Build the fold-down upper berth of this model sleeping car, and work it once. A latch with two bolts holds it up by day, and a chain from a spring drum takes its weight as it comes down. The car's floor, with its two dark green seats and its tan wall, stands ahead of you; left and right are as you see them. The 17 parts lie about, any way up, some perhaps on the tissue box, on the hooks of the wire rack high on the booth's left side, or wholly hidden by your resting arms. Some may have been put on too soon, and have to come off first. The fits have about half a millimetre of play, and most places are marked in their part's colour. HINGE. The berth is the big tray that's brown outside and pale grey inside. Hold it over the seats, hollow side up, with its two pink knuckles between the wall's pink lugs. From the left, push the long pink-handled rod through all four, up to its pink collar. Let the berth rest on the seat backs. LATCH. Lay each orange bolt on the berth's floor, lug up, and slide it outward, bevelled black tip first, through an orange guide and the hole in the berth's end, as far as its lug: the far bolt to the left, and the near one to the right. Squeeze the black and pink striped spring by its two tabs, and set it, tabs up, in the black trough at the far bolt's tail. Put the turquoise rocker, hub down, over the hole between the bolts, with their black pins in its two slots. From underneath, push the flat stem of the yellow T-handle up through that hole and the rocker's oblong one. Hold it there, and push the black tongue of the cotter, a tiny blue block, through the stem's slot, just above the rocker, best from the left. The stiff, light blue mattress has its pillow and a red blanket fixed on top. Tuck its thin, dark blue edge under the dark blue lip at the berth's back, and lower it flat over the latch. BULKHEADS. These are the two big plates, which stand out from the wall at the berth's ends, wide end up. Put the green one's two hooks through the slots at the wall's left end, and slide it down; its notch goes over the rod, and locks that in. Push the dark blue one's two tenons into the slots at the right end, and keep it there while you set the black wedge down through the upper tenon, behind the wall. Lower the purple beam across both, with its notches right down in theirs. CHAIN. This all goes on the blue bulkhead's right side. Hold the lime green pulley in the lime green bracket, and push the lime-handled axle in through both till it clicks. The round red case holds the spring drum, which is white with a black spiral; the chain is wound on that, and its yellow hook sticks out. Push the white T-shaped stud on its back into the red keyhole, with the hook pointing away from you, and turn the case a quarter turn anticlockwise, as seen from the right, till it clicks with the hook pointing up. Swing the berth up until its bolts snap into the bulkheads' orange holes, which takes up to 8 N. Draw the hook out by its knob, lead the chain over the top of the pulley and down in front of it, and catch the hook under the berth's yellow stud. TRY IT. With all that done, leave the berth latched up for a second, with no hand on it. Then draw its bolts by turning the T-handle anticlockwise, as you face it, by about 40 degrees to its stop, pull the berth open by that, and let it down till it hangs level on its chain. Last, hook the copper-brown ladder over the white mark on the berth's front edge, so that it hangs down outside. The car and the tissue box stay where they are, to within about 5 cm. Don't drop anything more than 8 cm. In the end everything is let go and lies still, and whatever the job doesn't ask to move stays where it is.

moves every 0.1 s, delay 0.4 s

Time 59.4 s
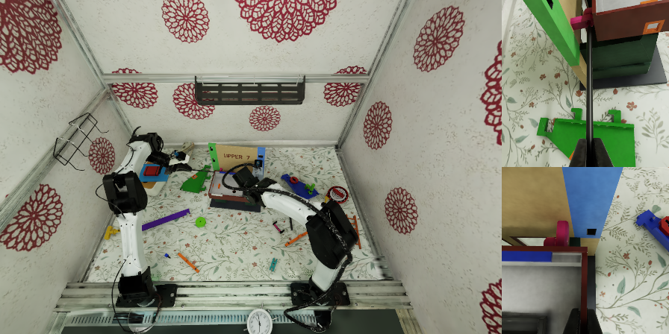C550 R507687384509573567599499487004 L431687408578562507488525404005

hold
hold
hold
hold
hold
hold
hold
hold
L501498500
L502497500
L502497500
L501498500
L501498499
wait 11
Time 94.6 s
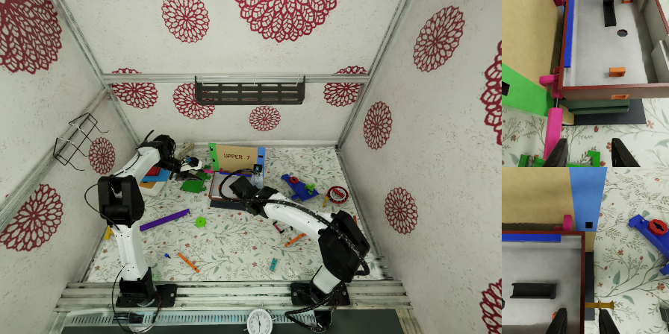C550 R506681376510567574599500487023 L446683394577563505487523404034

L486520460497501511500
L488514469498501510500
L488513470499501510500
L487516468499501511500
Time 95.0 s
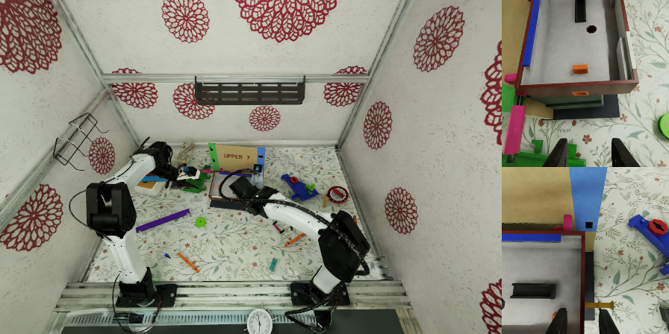C550 R506681376510567574599500487023 L444685384573568505485523404034

L486520458497501512500
L488516469498501510500
L488515470498501510500
L487517467497501511500
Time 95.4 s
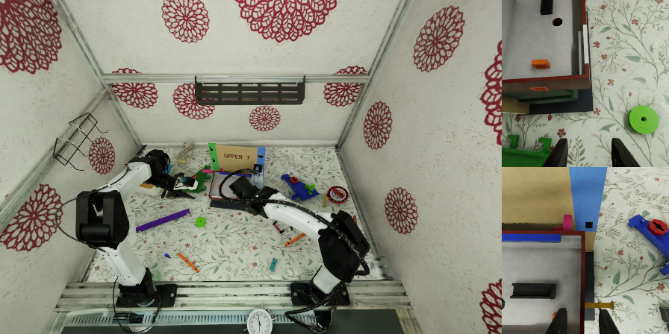C550 R506681376510567574599500487023 L441687373569572503483520404034

L486521457495502512500
L488516467497502510500
L488516467496502510500
L487517463496502511500
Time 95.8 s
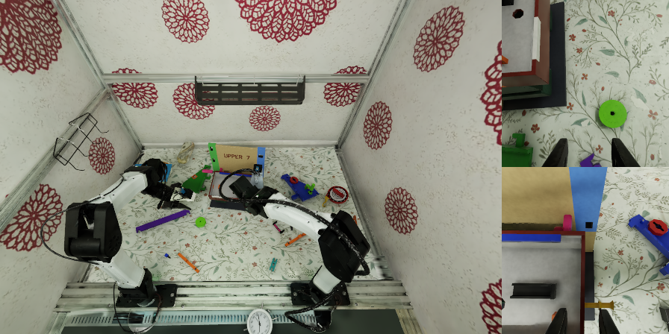C550 R506681376510567574599500487023 L439690362564577501481518403034

L485520454494502512500
L488516464495502510500
L488516463495503510500
L487518460494503511500
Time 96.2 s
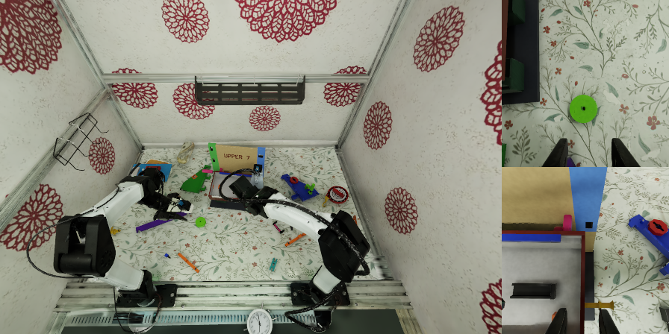C550 R506681376510567574599500487023 L436693352559580500479515403034

L486519453493503512500
L488515462494503510500
L488514466494503510500
L489515469493503509500
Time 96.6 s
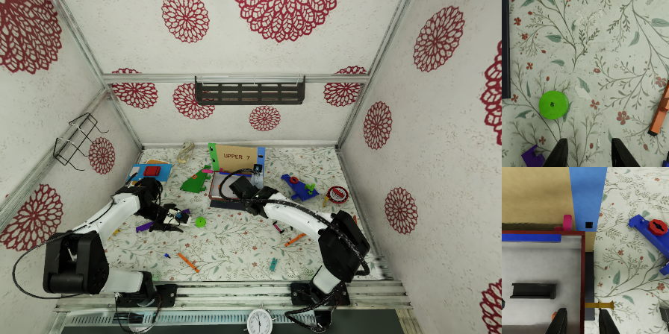C550 R506681376510567574599500487023 L434696341554584498478513403034

L490514469493503509500
L491512472493503508500
L492511475494503507500
L492511477494503507500
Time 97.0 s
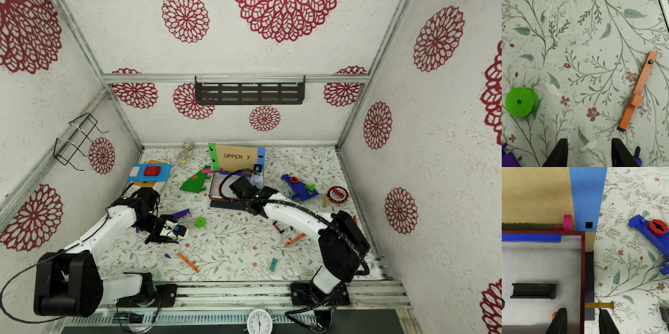C550 R506681376510567574599500487023 L431699332549587497476510403034

L493510478494503507500
L493510480494503507500
L493509480494502506500
L493510480493502506500
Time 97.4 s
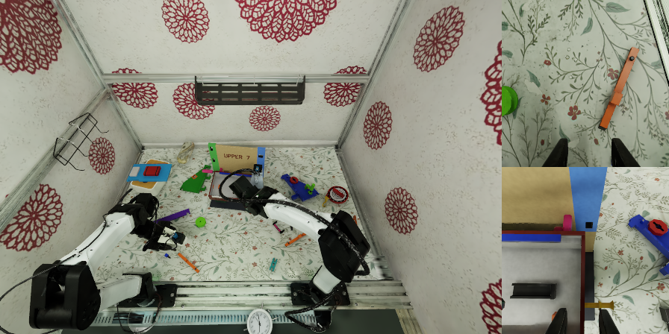C550 R506681376510567574599500487023 L430700326546589496475508403034

L494509482494502506500
L494508485494502505500
L495507487494502505500
L495507488494502505500
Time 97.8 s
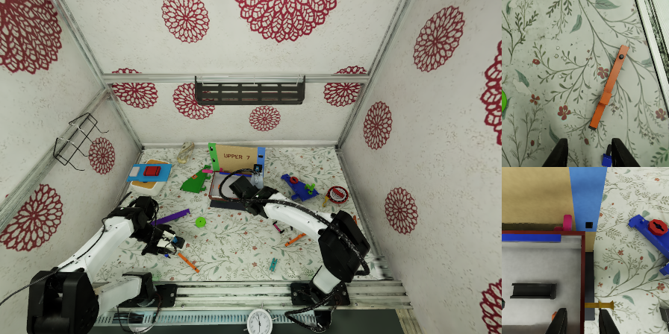C550 R506681376510567574599500487023 L429701323544590495474507404034

L495507489494502505500
L495507489494502505500
L496506490495501504500
L497504493496500503500
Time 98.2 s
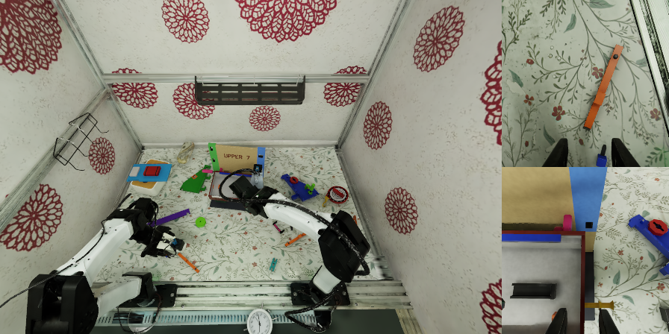C550 R506681376510567574599500487023 L429701322544590494474506404034

L498502496
hold
hold
hold
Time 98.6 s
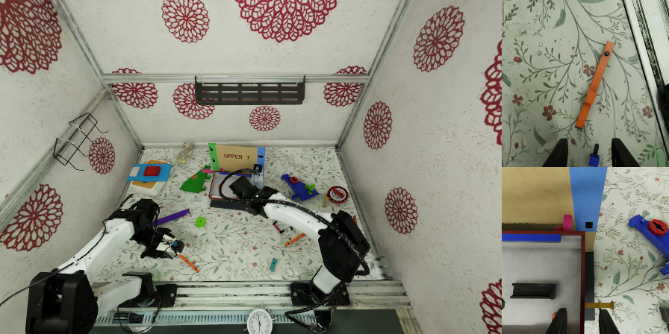C550 R506681376510567574599500487023 L428703320540591490472502404034

hold
R490497489499495500520 L498496504500494499500
R479494479497490499520 L495493508501489499500
R471491471496486498511 L493490512501485498500
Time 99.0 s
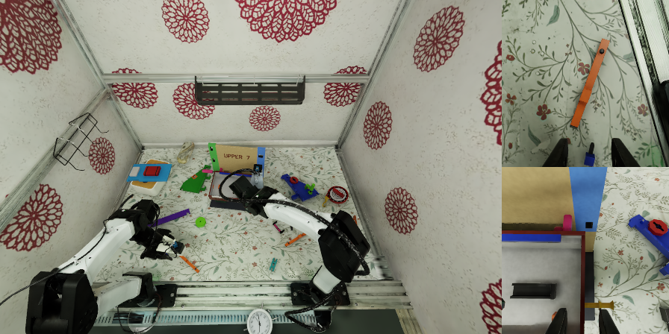C550 R506681376510567574599500487023 L428703319539591489472501404034

R469493468495484498500 L492487515502483498500
R471498466493484497500 L493485517503483498500
R472504465492484496500 L494483519504483497500
R481506474493488497500 L496486516504487497500
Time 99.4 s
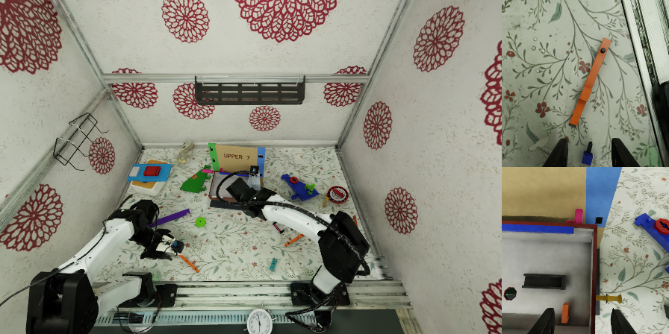C550 R502680373506567574600499493043 L427703319539591490477499403034

R481510474493488497500 L496485516504486497500
R479514473493486496500 L496484516504485496500
R474517468492484495500 L495482519504483496500
R478516473493487495500 L497484517504487496500
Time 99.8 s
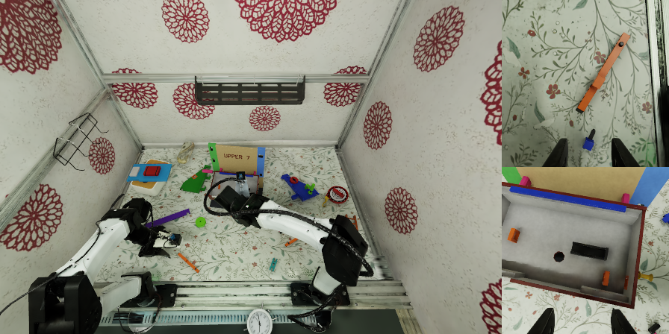C550 R491678364495569572600499509043 L424701322540592496493499400034

R478520474493487495500 L497484517504487496500
R477522474493487495500 L496484517504485496500
R472524470492484495500 L494482519505483497500
R477520475493487496500 L496484517505487497500
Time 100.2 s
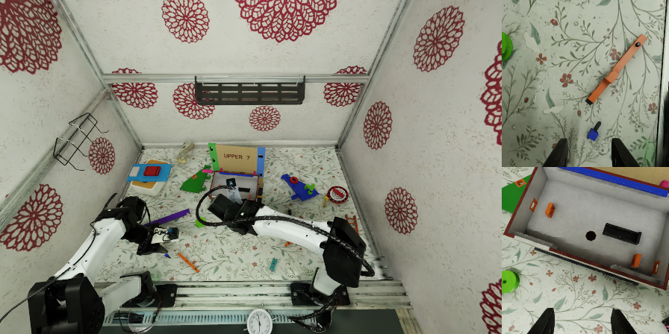C550 R483679356486572568598498522043 L422699325540591502507499400034

R475520476493487496500 L496483518506486497500
R473520476494487497500 L495483519505485497500
R468523471493484497500 L493481521506483497500
R476521475494487497500 L495483520506486497500
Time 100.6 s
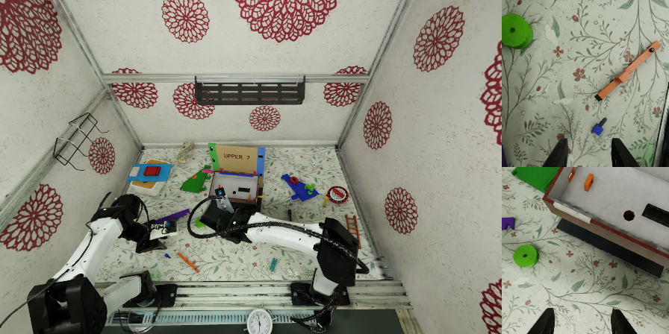C550 R476684347480575563594496534043 L420697327540591507520498402034

R476521476494487497500 L494483520507486497500
R474521475494487498500 L493482521507485497500
R468524470494484497500 L492480524508483497500
R475522475494487497500 L494481523508486498500
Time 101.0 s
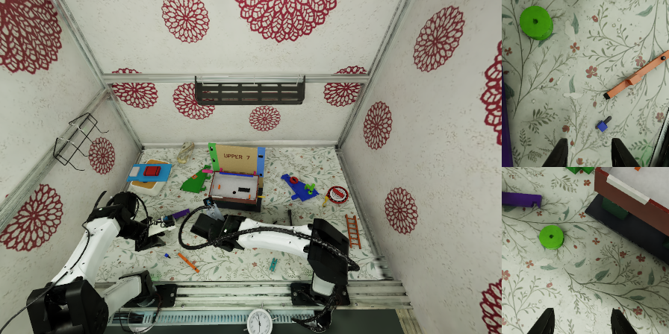C550 R467688340475579556589496546043 L418695330539591512533498406034

R475521476494487497500 L493481523508486498500
R474521475494486498500 L492481523508485498500
R469523470494484498500 L490480524508483498500
R476521474494487497500 L491481522508486499500
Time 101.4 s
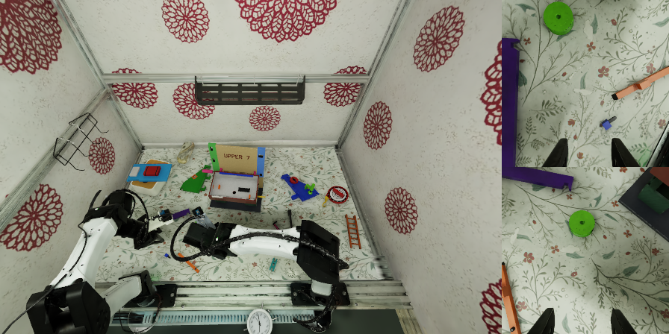C550 R460693332470581550582496557043 L416692332538591517546497411034

R476521473494486497500 L490481522508485499500
R474520473494486497500 L489480523508484500500
R471521469493484497500 L488480524508483500500
R476520472494486496500 L488481523508486501500
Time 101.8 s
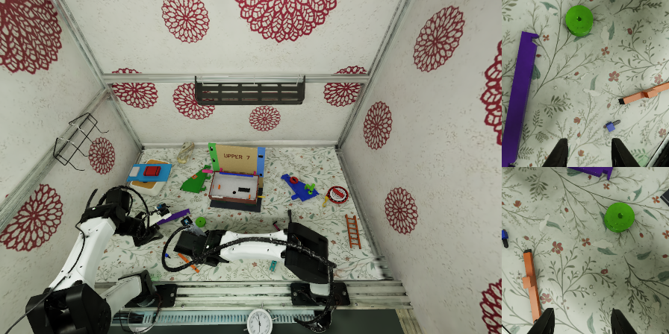C550 R452698325465583543574497567043 L415690335537590522557497418034

R488516481495490497500 L485479525508482501500
R497512491496494497500 L483477527508478501500
R501510496497497497500 L481475529508475501500
R501510496497497497500 L481476529508476501500
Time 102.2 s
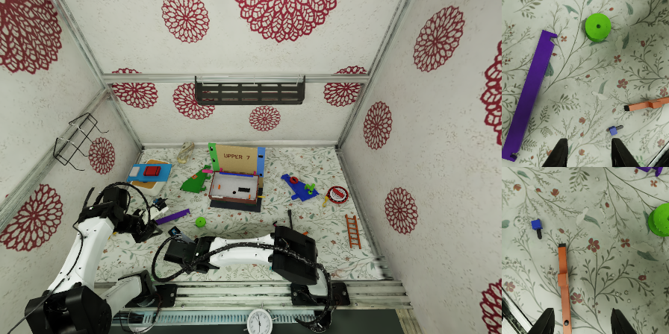C550 R443701318461585535566499575043 L414688338535590527568496427034

R501510497498498497500 L482477527508479501500
R501510497498498497500 L486481522508485502500
R502510498498498497500 L487482521508487502500
R502507498 L488483520508488502500
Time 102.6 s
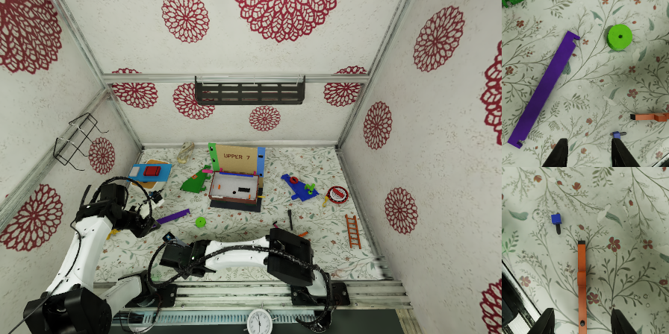C550 R441702315460586531562500579043 L411685341530590533580496440034

R502504499 L487481521508488502500
R502501500 L487481522508489502500
R502501501 L487481522508489502500
L489482521508490503500
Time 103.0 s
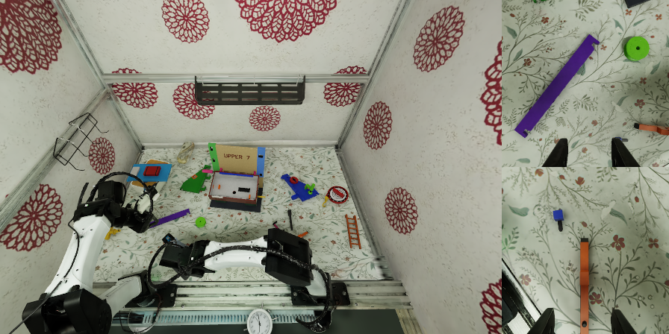C550 R440704314460587529560500580043 L408682344525590537588495453034

L490483519509493503500
L492484517509496503500
L493485516509498503500
L494485516509498503500
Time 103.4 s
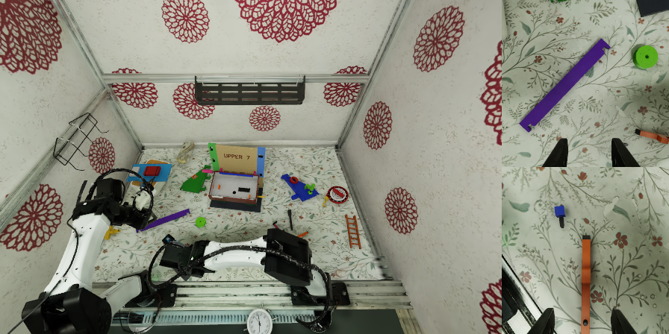C550 R441705314461588528559501580043 L407681346521590539593495462034

L494485516509499503500
L494485515509499503500
L495487513508499503500
L496491509505500502500
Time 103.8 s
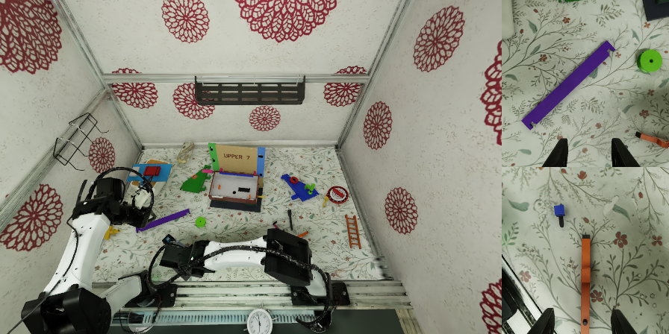C550 R441705314461588528559500580043 L406681347519590540594495466034

L498495505503500501500
L499497502
hold
hold
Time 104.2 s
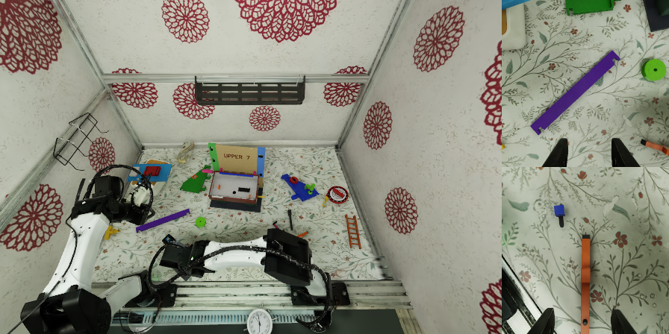C550 R441705314461588528559500580043 L405678350517588545594499467034

hold
R496509503
R492516506
R490520508501499499500
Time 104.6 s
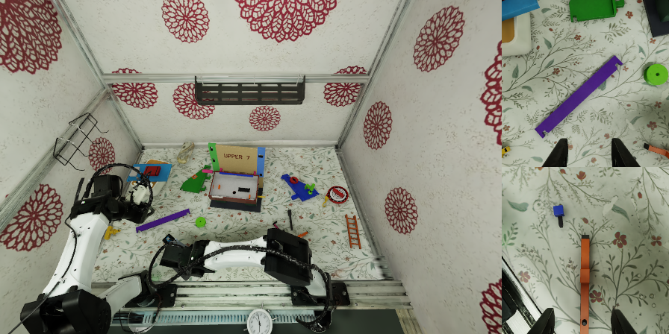C550 R441705314461588528560500580043 L404677351516587547594500467034

R488517508
R486509506
R485503504501499504500
R486501503500499504500
R488502503500499504500
R489504503500499503500
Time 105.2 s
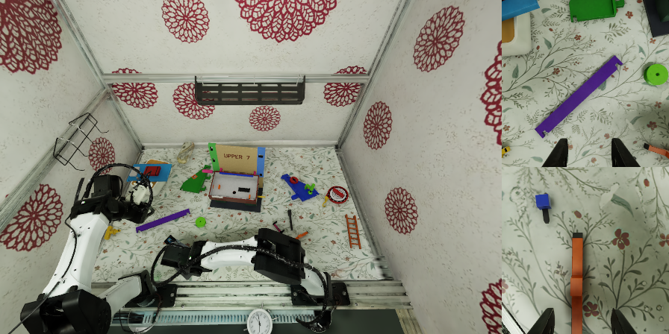C550 R441713316465589528560498580043 L404677351516587547594500467034

R490505502
R490506502
R491502501
R491498500500499503500
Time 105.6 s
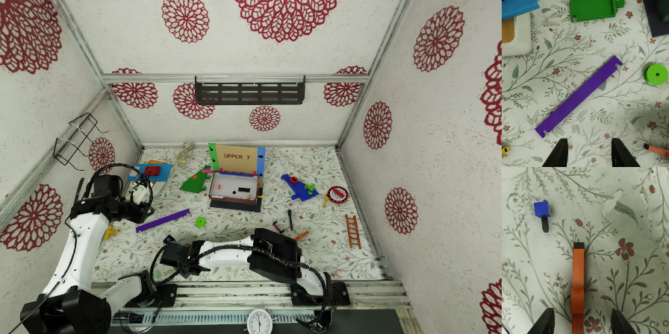C550 R439714317464589529560498580043 L404677351516587547594500467034

R492496500500499503500
R492496499500500503500
R493497499500500503500
R493497499
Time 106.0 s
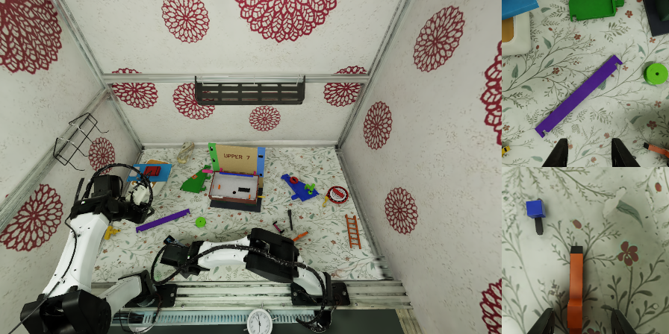C550 R438717318465589529559497580043 L404677351517587547594500467034

R494498499
R496499499
R498500499
hold
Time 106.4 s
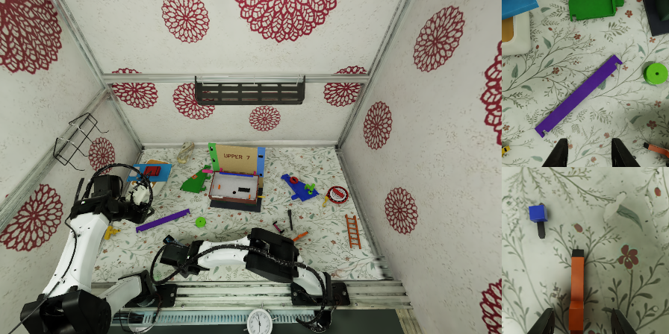C550 R437717318464589529559498580043 L404677351517587547594500467034

hold
hold
hold
hold
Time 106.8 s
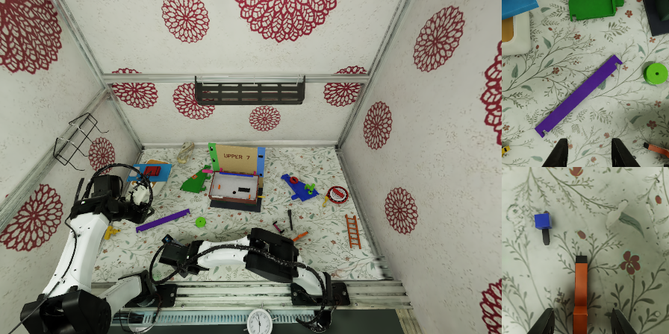C550 R436716318462588529559499580043 L404677351517587547594500467034

R501501499499500500460
R501501499500500500460
R501501499500500500479
R501501500500500500491
R501501500500500499491
R501501500500500499491
